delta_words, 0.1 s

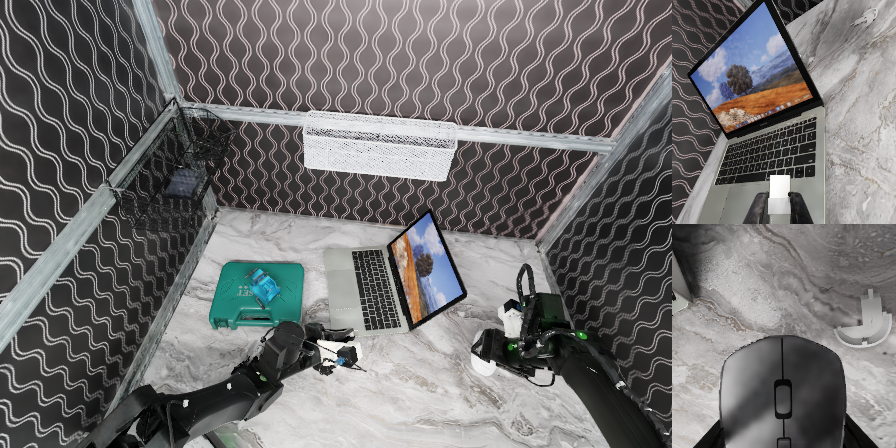R 371 751 296, -21 93 31, 92 29 -26, 58. L 53 738 330, 82 28 50, 22 65 -73, 13. Camera 876, 3 74 68, 100 -3 0

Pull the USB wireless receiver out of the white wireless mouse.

R right 32 down 12 near 10 tipnear 12 ccw 6 tipright 9 close 6 L right 1 down 18 away 18 tipnear 12 ccw 8 tipright 2 close 6
